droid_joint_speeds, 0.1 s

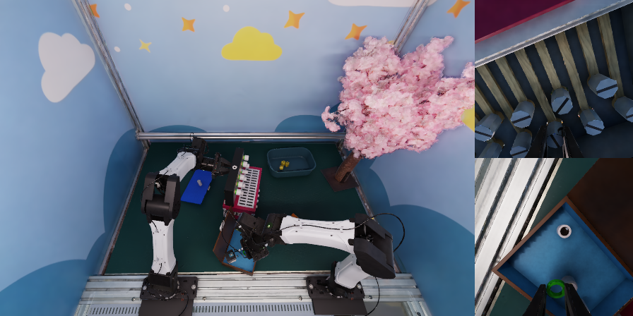R joints 68 93 61 -41 -8 -50, 108 21 73, -2 31 -95, 89 44 12, 20. L joints -9 122 96 -44 81 -90, 406 67 199, -11 -98 -15, 93 -16 35, 17. Camera -131 65 903, 65 -1 -76, -1 -100 1

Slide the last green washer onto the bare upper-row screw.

[-0.51, -0.51, -0.51, 0.59, -0.37, -0.24, 0.85, 0.00, 0.00, 0.00, 0.00, 0.00, 0.00, 0.90]
